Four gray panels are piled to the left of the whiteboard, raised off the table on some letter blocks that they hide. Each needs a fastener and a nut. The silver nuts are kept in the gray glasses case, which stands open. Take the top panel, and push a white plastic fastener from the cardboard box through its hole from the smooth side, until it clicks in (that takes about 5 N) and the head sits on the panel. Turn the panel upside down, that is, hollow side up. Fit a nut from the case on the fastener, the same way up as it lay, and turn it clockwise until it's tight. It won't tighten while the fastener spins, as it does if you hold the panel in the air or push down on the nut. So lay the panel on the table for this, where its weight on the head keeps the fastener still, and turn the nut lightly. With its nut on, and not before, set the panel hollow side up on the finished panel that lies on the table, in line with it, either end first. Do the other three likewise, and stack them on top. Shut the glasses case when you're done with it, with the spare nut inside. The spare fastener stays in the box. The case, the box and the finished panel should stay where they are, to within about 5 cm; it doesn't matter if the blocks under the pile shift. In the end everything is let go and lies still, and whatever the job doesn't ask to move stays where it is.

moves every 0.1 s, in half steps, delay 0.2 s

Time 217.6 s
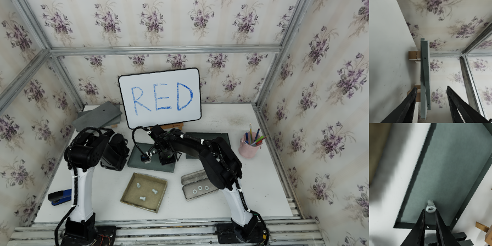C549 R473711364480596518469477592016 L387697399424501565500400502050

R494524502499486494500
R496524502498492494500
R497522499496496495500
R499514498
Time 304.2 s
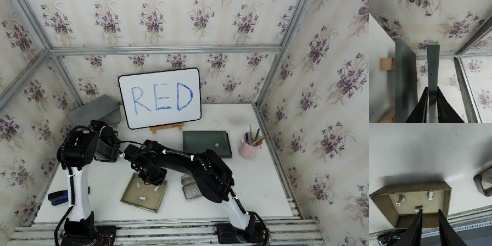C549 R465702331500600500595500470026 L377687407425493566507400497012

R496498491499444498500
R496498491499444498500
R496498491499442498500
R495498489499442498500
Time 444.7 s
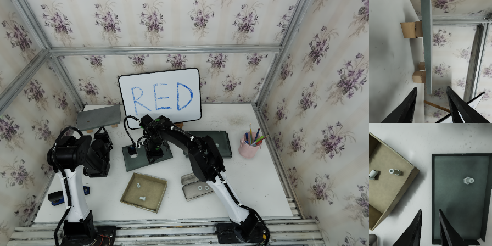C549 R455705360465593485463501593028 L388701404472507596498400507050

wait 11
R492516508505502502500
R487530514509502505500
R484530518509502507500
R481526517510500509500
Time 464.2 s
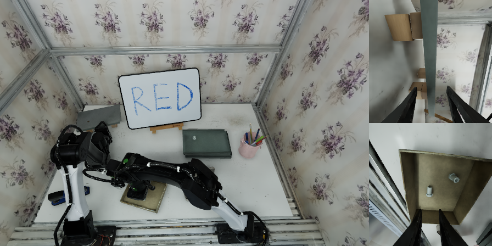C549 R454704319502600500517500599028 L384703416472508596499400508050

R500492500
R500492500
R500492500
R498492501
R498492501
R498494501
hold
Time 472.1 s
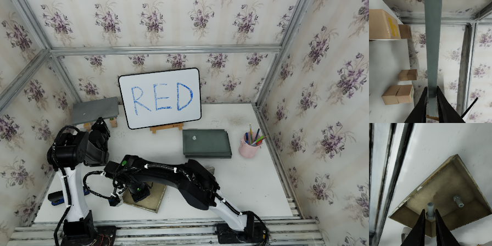C549 R453707319501600500444501583016 L384691416472495596503400495014

R499486498500436500490
R494496501502438504490
R486504504503438507490
R489522500502454506490
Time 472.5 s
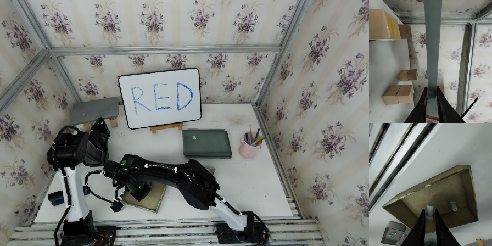C549 R452705319500600500423500564016 L384691416472495596503400495014

R494534501502468504490
R501540497500480500490
R501538497500486500490
R503534497499490498490
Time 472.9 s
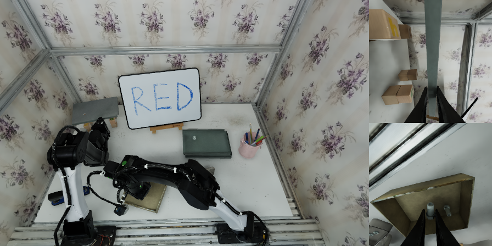C549 R451708320498600501412498547016 L384691416472495596503400495014

R507534495498494496490
R508530494498496496490
R512534493498496494490
R515536494497496493490
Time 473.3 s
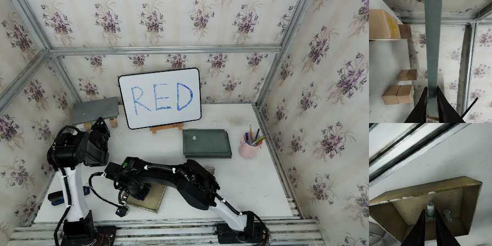C549 R450710320497600501410497544016 L384691416472495596503400495014

R514534492497496493490
R512528493498496494490
R512524493498496494490
R510520493498496496490
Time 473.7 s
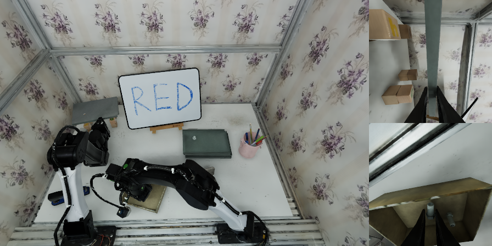C549 R451712320498600501410498544016 L384691416472495596502400495014

R508518494
R508518494
R508516494
R507512495
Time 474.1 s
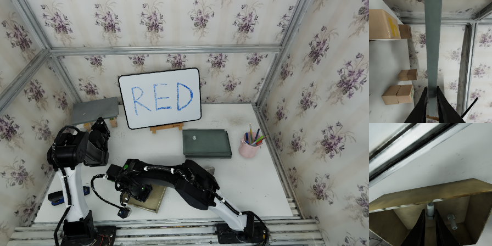C549 R452714320499600501410499543016 L384691416472495596502400495014

R505508496
R501504497
hold
hold
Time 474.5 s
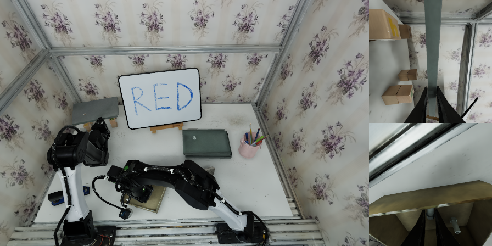C549 R453715319500600500409500542016 L384691416472495596502400495014

hold
R502506499
R502510499
R500508500499500498514
R500504500499500498512
R498500501498500501509
R496494502
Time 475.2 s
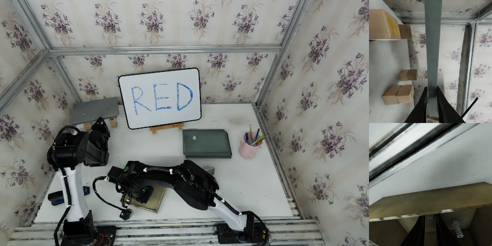C549 R453716319501600500409501542022 L384691416472495596502400495014

R496494502
R496494500
R506448498498508496500
R517402495497512493500
R512406497498522496500
R512434497499528498500
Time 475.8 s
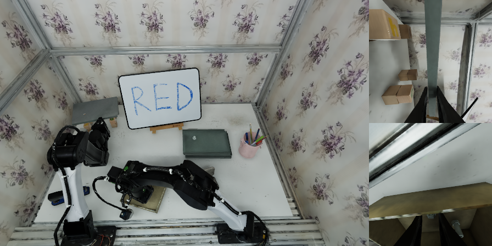C549 R453714319501600500409501542026 L384691416472495596502400495014

R514464496499534498500
R506468499501530502500
R500468504502538504500
R498468505502548506500
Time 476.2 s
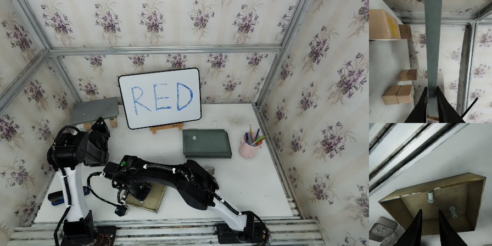C549 R453707319503600499414503551026 L384691416472495596502400495013

R500468504502556506500
R502472504502560504500
R501470502502564504500
R501470502502564506500
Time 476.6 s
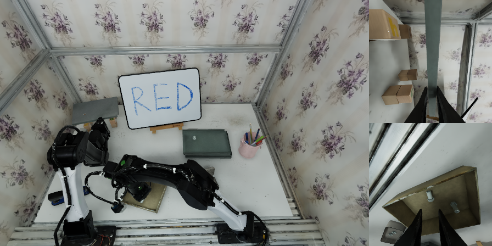C549 R453707319503600499426503567026 L384691416472495596502400495013

R499472503502566506500
R499472503502566506500
R499472503502566506500
R499472503502566506500
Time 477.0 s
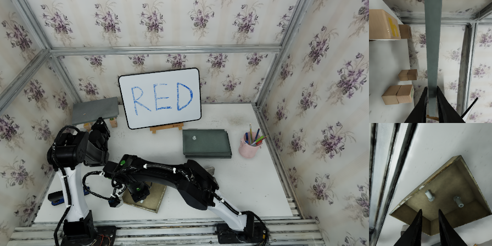C549 R453706319503600499448502585026 L384691416472495596502400495013

R500472504502564506500
R500472504502564506500
R500472504502588506500
R500472504502612506500
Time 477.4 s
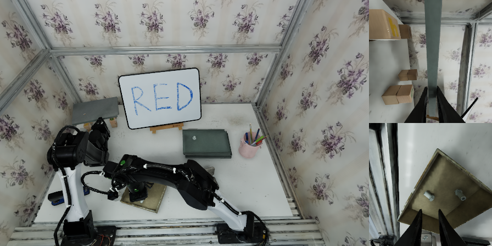C549 R453706318503600499474502597026 L384691416472495596502400495013

R500472504502632506500
R500472504502642506500
R500472504504646505500
R499472507504648505500
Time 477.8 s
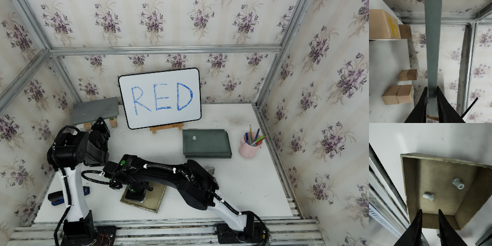C549 R453706318503600499523500597026 L384691416472495596502400495013

R499472507504650505500
R499472507504650505500
R497472508506650504500
R498474510506650504500
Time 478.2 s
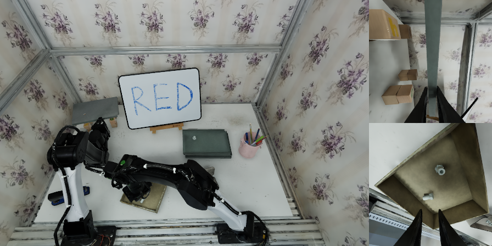C549 R452706318504600498579498561026 L384691416472495596502400495013

R498472510506650504500
R498474510506650504500
R498474510506610504500
R498474512506572504500
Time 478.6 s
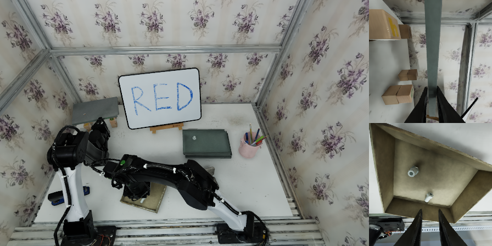C549 R452706318504600497600496497026 L384691416472495596502400495013

R498474512507538506500
R498474512507522506500
R498474512507514506500
R498474512507510506500
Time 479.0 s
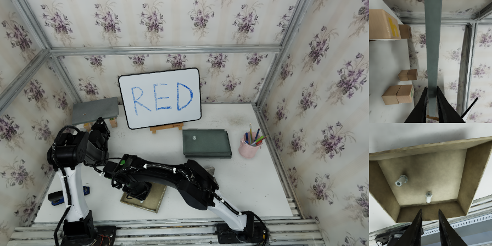C549 R452706318504600497593495463026 L384691416472495596502400495013

R498474512505506507500
R498476512504504505500
R500482511504502505500
R501490506
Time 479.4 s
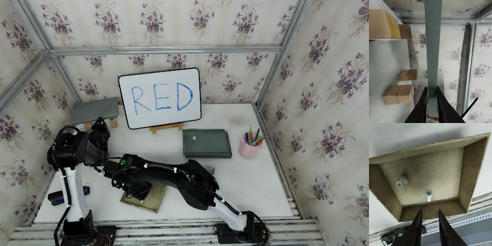C549 R452705318502600497591497459026 L384691416472495596502400495013

hold
hold
R500506500
R500506500
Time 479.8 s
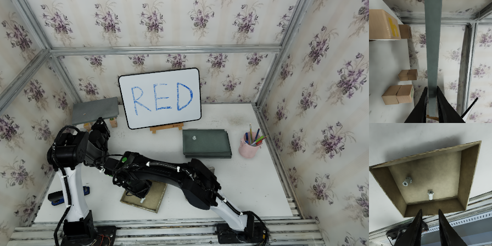C549 R452702319500600499591499458026 L384691416472495596502400495013

R499506498
R499506498
R501506497
R499504498
R502504499
R502504499
R501504497
R501504497
R502504499
R502504499
R502504499
R501504497
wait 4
R492522508501498502500
R486540513502498506500
R486540513
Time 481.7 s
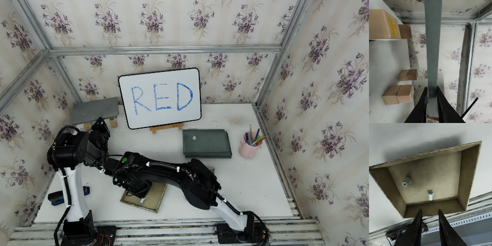C549 R452703319500600499591499458026 L384691416472495596502400495013

R489544509
R491540510
R497544508
R497540508
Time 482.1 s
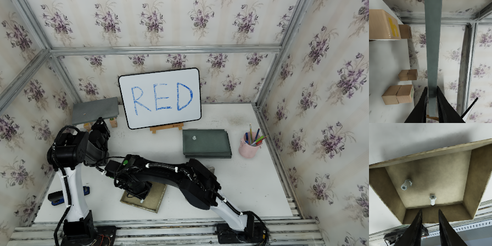C549 R451707320498600500591501459026 L384691416472495596502400495013

R495532509502502499500
R499528507501502497500
R504530505499502494500
R510534502499502492500
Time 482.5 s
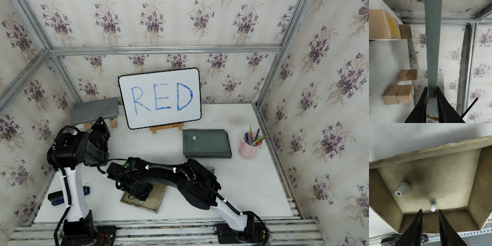C549 R451711320498600500591502459026 L384691416472495596502400495013

R513536501498502490500
R513534501499502492500
R510526502499502494500
R506522504
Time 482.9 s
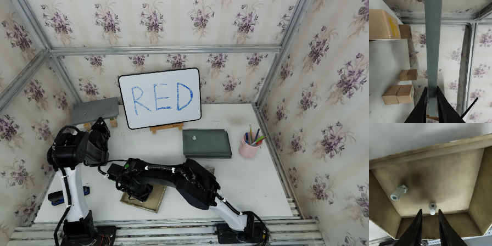C549 R451713320499600500591501459026 L384691416472495596502400495013

R502516506
R502516506
R503516503
R504516505
R502514504
R502510504
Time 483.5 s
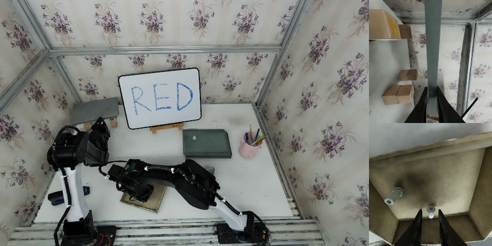C549 R452715320500600500591500459026 L384691416472495596502400495013

R501504502
R499498503
R499496503
R499496503
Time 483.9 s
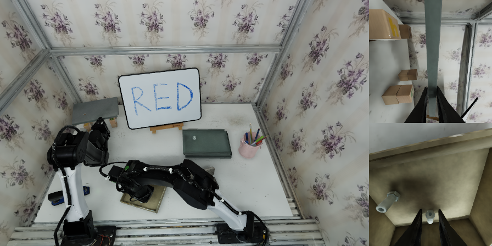C549 R452717320502600499591498459026 L384691416472495596502400495013

R499496503
R499496503
R499496503
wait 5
R497498499
R496498495
R496498495
R496498495
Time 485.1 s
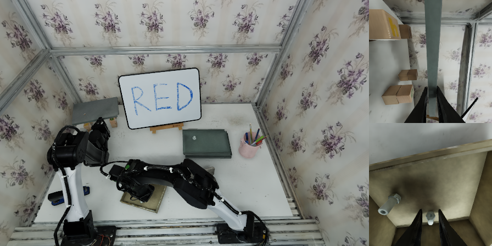C549 R453717321502600500591498458026 L384691416472495596502400495013

R497498497
R496496495
R496496495
R497496497
hold
R500500496497500499474
R503500497497500499474
R502502495497500499486
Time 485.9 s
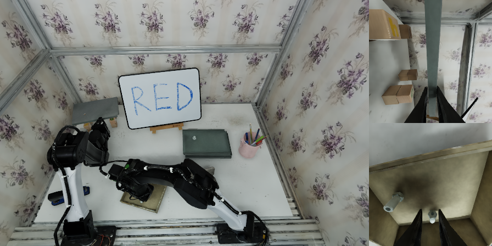C549 R452716321501600500591499458026 L384691416472495596502400495013

R505502496497500499486
R505502496497500499486
R505502496
R505502496
R505502496
R503502497
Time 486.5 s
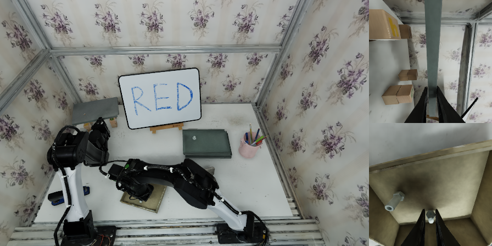C549 R452716321500600500591500458016 L384691416472495596502400495013

R504502498
R504502498
R504502498
R504502498
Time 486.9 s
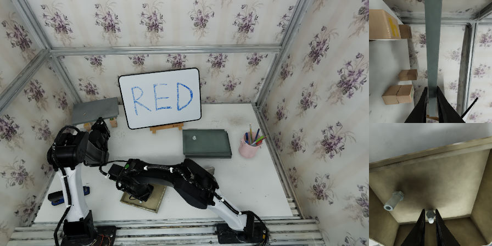C549 R452716321501600499591499458016 L384691416472495596502400495013

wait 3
R510472498499498494490
R517442495499498492490
R524414494497498488490
R513422499499498494490
R491424515504492509490
R475428528507486521490
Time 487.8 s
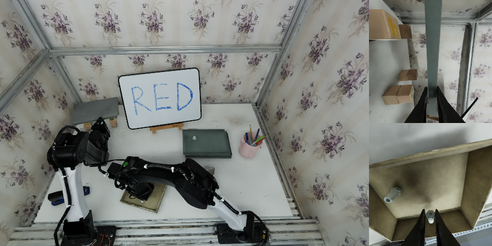C549 R454710320505600498591494458016 L384691416472495596502400495013

R467432529508484525490
R461426545511476535490
R461426556513468540490
R465428565514460544490
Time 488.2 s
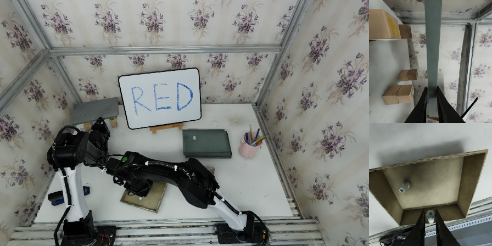C549 R453705321502600498593497463016 L384691416472495596502400495013

R470434567516454543490
R472440566516450543490
R468442564516448543490
R468444557518452542490 L503490471497502499490
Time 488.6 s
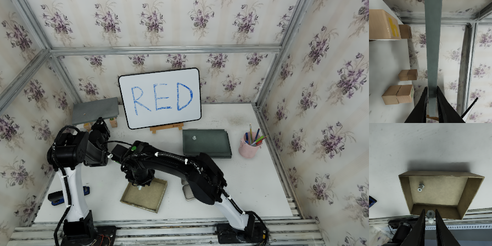C549 R451698329490599500596510475016 L384691416472495596502400495013

R467442551517456540490 L504480444493504499490
R470444546517458539490 L506468421491504499490
R467442545517460540490 L507442421488508498490
R472442547519460540490 L508434423486510497490
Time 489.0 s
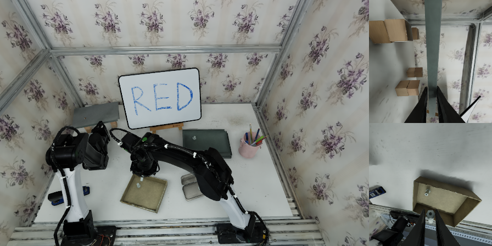C549 R451694338475597500597525497015 L385694410472501596502400502013

R473442544518462538490 L510450426479510496490
R472440542518464538490 L513478423472510495490
R474440541519464540490 L515504418465510493490
R476440541521464539490 L516520410459512491490
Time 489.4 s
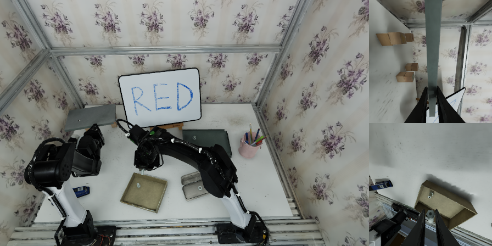C549 R451692343464593498592536513015 L386683397475505597502400506013

R477444532519472533490 L512524436466508493490
R475442533519472533490 L516526436468508492490
R475440533519470535490 L519534429466508493490
R479438537521466539490 L523536407462510492490
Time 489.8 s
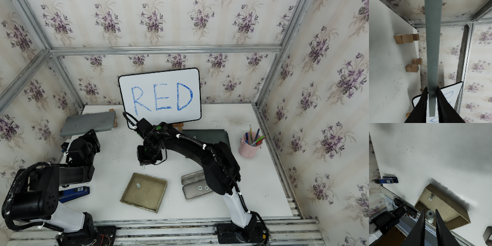C549 R451689348455589496586544525015 L388680386479517596500402517013

R481436543522466541490 L531528404466508493490
R481436541523466543490 L537526408467508494490
R479436537523464543490 L543536412465508495490
R480438535524464542490 L561546428466512497490
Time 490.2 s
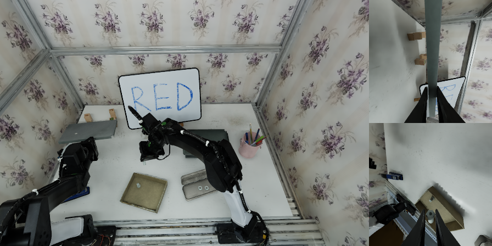C549 R451687352447584493577552536015 L391679373483528595499404528013

R481438537524464542490 L573550442467514499490
R481440537524464542490 L578552454470514500490
R482442538524466542490 L574548464471512499490
R480444539525466544490 L570536475476508499490
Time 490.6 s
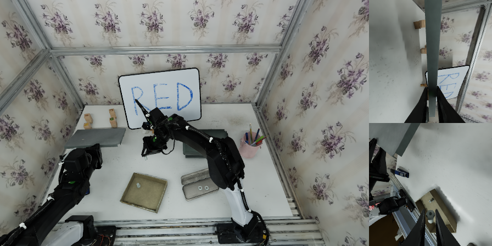C549 R453684357438578488565559548015 L403680365493537593502407537013

R480448539525466544490 L568528482478506501490
R477458532522472536490 L540514492485500500490
R478462531519472535490 L539500499489500500490
R479462533520472537490 L546492502491500499490
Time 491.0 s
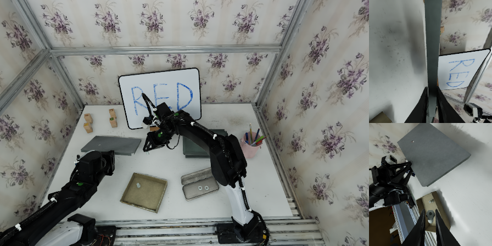C549 R454679361430569485550564559015 L418687360504547588507412547013

R483460538522470541490 L567490504489506500490
R490460537522470541490 L580490503490510498490
R491460534523470543490 L573490503494506496490
R489460531522470541490 L564492503497504497490
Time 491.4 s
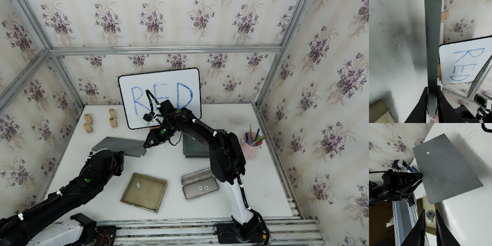C549 R454678364424562480536566566015 L429688360511552585510414551013

R489466520519474533490 L541492504
R492466521519474535490 L528498503497498499490
R494468518518476536490 L519500505499496498490
R496468521518476536490 L519504505500498500490
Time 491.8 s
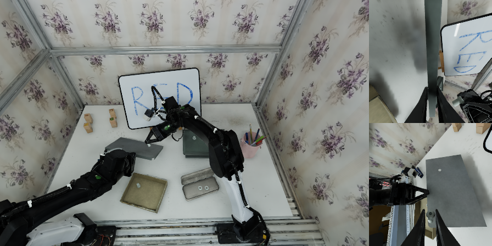C549 R455676368419553476520565573015 L441689359518555581514416553013

R496472521516480532490 L519502505
R494474522517480530490 L509494507
R495478519518482527490 L499488509504494498490
R494482522517484525490 L493486509504492498490
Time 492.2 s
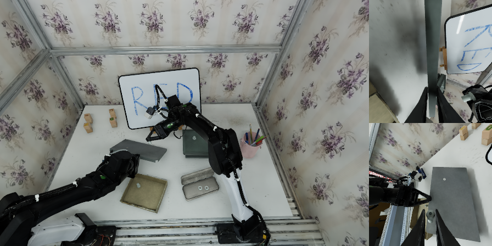C549 R455674371416546471508562578015 L445692359521557580515418555013

R496486521517486525490 L492486508503492501490
R497486523517488525490 L492488506503494501490
R497486523517488525490 L492490506501492502490
R495482519514490522490 L492490506501494502490
